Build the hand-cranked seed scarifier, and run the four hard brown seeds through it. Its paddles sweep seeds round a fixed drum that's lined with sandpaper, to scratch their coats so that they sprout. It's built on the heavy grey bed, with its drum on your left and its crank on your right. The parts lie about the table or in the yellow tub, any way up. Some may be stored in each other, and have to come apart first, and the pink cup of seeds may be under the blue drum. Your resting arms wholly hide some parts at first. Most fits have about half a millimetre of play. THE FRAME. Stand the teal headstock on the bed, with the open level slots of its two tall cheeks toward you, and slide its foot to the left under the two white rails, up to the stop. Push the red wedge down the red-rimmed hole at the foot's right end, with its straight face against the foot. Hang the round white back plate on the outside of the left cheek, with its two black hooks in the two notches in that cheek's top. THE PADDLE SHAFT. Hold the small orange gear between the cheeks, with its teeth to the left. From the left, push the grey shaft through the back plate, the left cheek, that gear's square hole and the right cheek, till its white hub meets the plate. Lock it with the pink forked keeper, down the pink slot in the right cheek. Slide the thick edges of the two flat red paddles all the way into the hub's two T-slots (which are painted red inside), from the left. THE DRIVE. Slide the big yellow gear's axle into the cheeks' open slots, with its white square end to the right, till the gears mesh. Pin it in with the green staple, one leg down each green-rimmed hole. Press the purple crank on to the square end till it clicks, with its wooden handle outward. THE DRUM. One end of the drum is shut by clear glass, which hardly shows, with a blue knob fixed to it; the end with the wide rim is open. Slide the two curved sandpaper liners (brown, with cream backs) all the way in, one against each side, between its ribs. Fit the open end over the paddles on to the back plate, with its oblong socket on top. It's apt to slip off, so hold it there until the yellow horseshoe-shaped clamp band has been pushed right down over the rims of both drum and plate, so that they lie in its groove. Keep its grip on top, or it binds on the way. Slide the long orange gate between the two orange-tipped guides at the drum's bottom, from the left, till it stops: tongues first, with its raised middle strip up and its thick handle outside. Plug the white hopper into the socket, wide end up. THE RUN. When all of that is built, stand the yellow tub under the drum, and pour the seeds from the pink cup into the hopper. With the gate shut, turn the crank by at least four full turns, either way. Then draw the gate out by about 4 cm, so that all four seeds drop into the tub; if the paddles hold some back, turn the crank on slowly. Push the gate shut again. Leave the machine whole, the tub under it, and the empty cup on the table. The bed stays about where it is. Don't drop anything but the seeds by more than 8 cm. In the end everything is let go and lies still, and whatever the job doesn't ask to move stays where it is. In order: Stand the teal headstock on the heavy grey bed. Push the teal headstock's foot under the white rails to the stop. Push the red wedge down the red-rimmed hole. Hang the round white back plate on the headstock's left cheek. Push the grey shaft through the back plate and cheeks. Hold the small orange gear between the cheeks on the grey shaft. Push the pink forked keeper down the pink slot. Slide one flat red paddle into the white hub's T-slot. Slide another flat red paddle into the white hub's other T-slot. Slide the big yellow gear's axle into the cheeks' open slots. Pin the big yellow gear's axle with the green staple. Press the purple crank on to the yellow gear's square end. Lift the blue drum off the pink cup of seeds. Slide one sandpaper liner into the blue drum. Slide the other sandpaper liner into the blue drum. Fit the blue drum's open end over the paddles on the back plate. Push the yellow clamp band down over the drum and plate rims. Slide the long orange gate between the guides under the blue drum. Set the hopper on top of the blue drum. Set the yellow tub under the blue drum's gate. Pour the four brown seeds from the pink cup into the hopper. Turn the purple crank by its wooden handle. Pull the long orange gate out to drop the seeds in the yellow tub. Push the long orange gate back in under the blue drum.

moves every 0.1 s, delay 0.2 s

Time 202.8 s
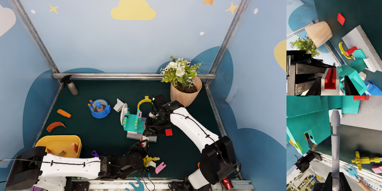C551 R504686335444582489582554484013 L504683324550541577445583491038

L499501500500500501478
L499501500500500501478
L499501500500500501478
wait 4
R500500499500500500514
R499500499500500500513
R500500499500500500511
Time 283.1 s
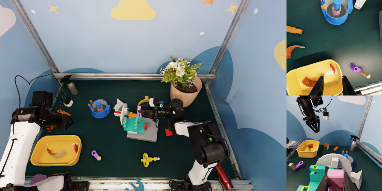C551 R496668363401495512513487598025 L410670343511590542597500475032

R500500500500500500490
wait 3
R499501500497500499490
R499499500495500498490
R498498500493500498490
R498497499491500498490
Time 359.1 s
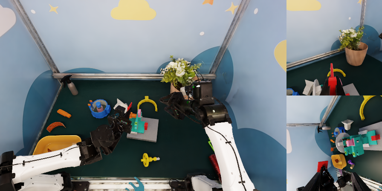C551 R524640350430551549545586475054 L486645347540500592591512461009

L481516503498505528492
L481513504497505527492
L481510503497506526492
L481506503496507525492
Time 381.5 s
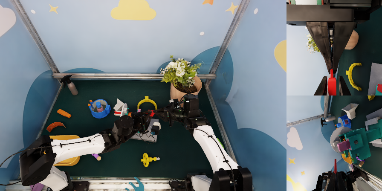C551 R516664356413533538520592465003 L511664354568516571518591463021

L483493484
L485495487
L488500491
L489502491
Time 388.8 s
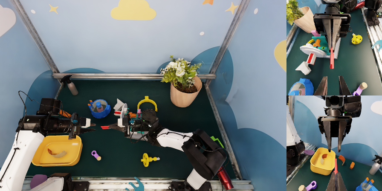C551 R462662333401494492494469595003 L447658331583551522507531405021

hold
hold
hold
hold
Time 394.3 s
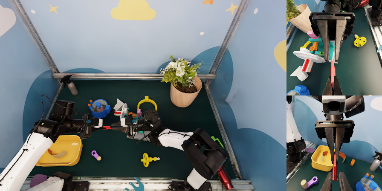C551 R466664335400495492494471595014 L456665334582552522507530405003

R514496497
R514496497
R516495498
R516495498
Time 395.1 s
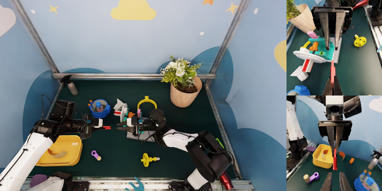C551 R472664335400495492493470595014 L456665334582552522507530405003

R507496497
R507496498
R507496498
R506496498
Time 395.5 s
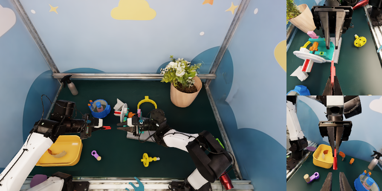C551 R472664335400495491493470595014 L456665334582552522507530405003

R503497499
hold
hold
hold
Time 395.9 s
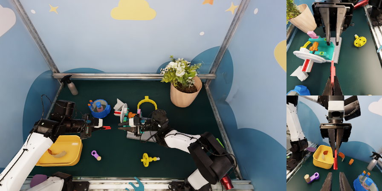C551 R474663334401494491494469595014 L456665334582552522507530405003

hold
R507501502497504498500 L496506512501503501497
R513501502495508497500 L491512525502505502497
R519501503493511495500 L488516535502508502497
R521502505491513494500 L487513538504510500497
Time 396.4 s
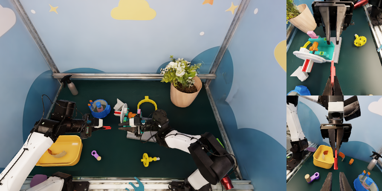C551 R474663334401494492494469595014 L456665334582552522506530405003

R521506509489514493500 L489506535506513498497
R521512510487515491500 L491505534507514496497
R521514510486516491500 L491506534507514494497
R522515510486516491500 L490508533506513493497
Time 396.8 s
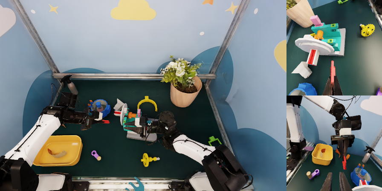C551 R482660334400497503504474596014 L451674349581556517499530405003

R516514508489512492500 L494503520504510494497
R517515509489512492500 L496502521504508492497
R519516508487513491500 L498503524505508491497
R522514508488514491500 L496505531504507490497
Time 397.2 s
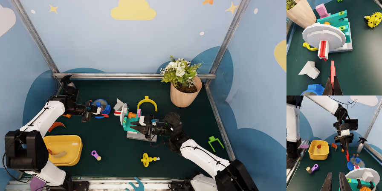C551 R488660335401503516515481597014 L447679360583554511490535407003

R527513507486516490500 L509504520502506492497
R531515508484518489500 L525498504500504493497
R535516509482520488500 L524491496500503494497
R537514509482521487500 L519491495499502495497
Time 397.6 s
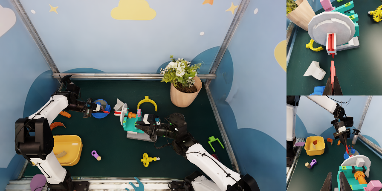C551 R496662336405511529527489596014 L447683369586550509486540409003

R537511509482521487500 L507489498499500495497
R538510507483521487500 L502490498499499496497
R539512506482521487500 L502490497499500496497
R540512505482521487500 L502490496498500496497
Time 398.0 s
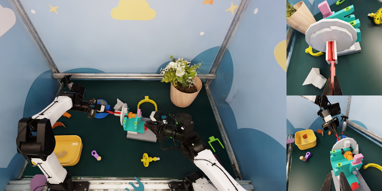C551 R507664339414525545546498589014 L452684369587549507484541410003

R540511504482520486500 L501491496498500496497
R541510503482519486500 L501494497498500497497
R541510501482519486500 L500497497
R541511501482519486500 L499499498
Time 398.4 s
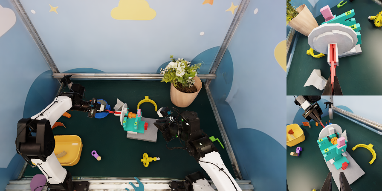C551 R517665341427540556562504578014 L453682368588547507485542410003

R541512500481518486500
R542511500481518486500
R543510499481517486500
R542509498481516486500
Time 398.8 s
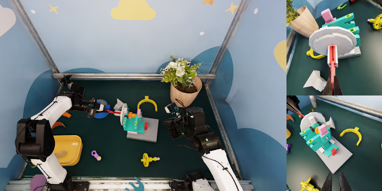C551 R531666343447559561579508561014 L453681368589545506486540410003

R542509497481515486500
R539508496482514486500
R529507495486509489500
R525505495487507490500
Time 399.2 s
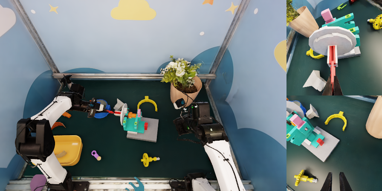C551 R542668345463572559589508545014 L453681368589545506486540409003

R522504495489506491500
R521502497490505492500
R518501497491504492500
R514500497493502494500
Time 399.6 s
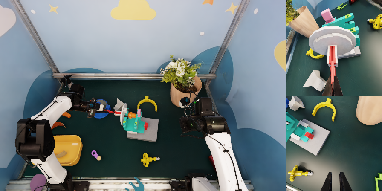C551 R551670345477583552594505533014 L453681368589545506486540409003

R512500497494501494500
R512500497494501495500
R511499498494502495500
R511499499494502495500
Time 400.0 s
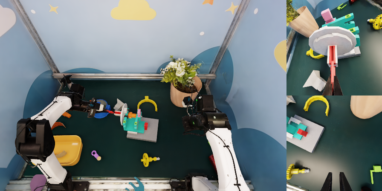C551 R556670344483586547596503528014 L453681368589545506486540409003

R509499498495501495500
R507499498496500496500
R505498498497499497500
R503498499498499498500
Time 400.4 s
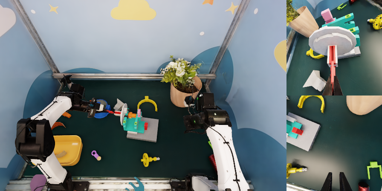C551 R558671344487589545597501525014 L453681368589545506486540409003

R502498499498498498500
R501498499498498498500
R501498499498498498500
R501498499
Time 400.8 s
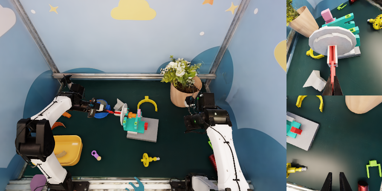C551 R559671344488589544597501524014 L453681368589545506486540409003

hold
hold
hold
hold
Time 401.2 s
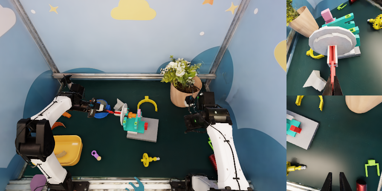C551 R559670344489590542597500526014 L453681368589545506486540409003

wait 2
L500500501499499501497
L501500501497499501497
L500501501496499501497
L501500502495499502497
L501500502494499502497
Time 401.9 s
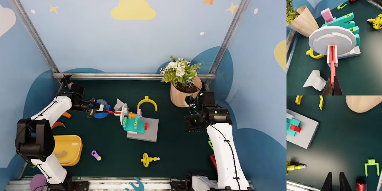C551 R559670344489590542597500526015 L453681368589545506486540409003

L502500503494499502497
L504502502494499501497
L506505501494499501497
L505505501495499501497
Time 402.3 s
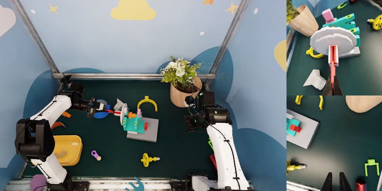C551 R559670344489590542597500526015 L452680368588546506486538409003

L504505502496499501497
L504505502497500501497
L504504502
L504504501
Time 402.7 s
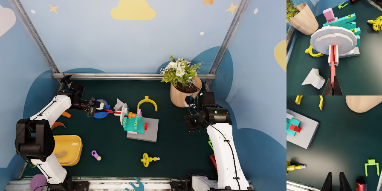C551 R559670344489590542597500526015 L452680368588547506488536407003

L504504501
L504504501
L503503502
L501503502
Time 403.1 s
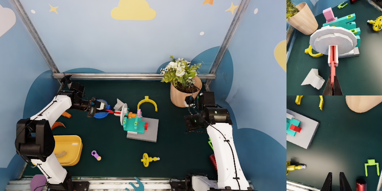C551 R559670344489590542597500526015 L453681368588548506487535407003

L500501502
hold
hold
hold
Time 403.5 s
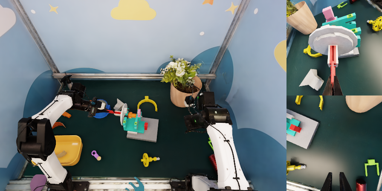C551 R559670344489590542597500526015 L453681368588548505487534407003

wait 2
L498501500
L496501501499499499497
L499501500
L503500498500501499497
L503499498
hold
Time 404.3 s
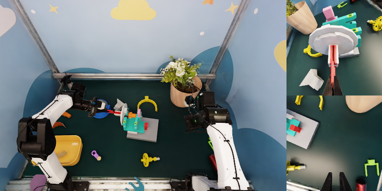C551 R559670344489590542597500526015 L453682368588548505487533407003

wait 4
L501499499
L502499499
L503499499
L504499499
L505499499
L505500498
L506500498
L507500498
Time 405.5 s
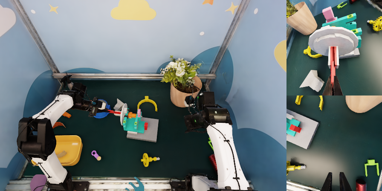C551 R559670344489590542597500526015 L454681368588548505486534407003

L509500497
L500500500
L500500500500500500497
hold
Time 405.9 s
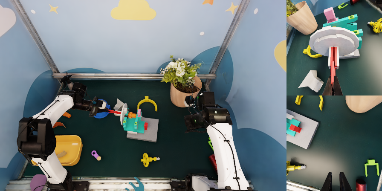C551 R559670344489590542597500526015 L455681368588547505488532406003

hold
L498500500
L497500500
L499500499
L502500498
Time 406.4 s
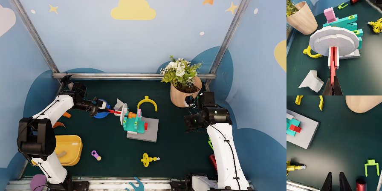C551 R559670344489590542597500526015 L455681368588547505488532406003

L503500498
L504501498
L506501498
L509500497500501500497
L512501496
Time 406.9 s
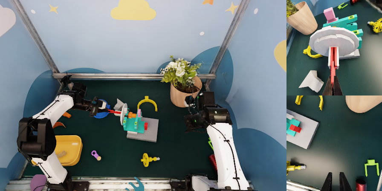C551 R559670344489590542597500526015 L455681368588547505488532406003

L500500500500500500497
L500500500
hold
hold
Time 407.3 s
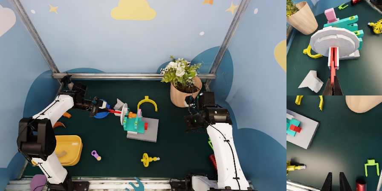C551 R559670344489590542597500526015 L455681369588547505489531406003

L497500500
L494501500
L495501500501501501497
L497501498
L498501499
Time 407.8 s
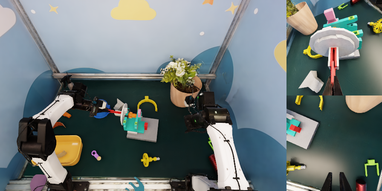C551 R559670344489590542597500526015 L455681368588547505488532406003

L498501499
L498501499
L498501499
L498501499
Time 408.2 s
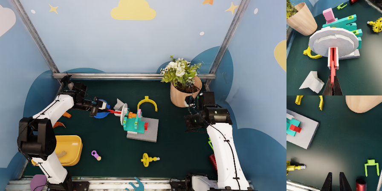C551 R559670344489590542597500526015 L455681368588547504486534407003

L498501499
L498500499
hold
hold
L498500501
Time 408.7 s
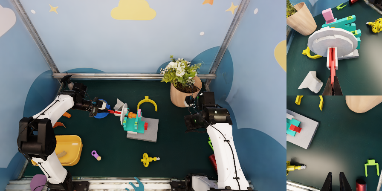C551 R559670344489590542597500526015 L455681368588547504486532406003

L498500501
L499500502
hold
hold
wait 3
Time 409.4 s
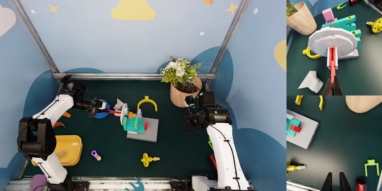C551 R559670344489590542597500526015 L455681368588548504486532406003

hold
L501500501
hold
L502500501499500500497
L502500501
L503500501
L504501499
L505501498
L508501498
L510500498
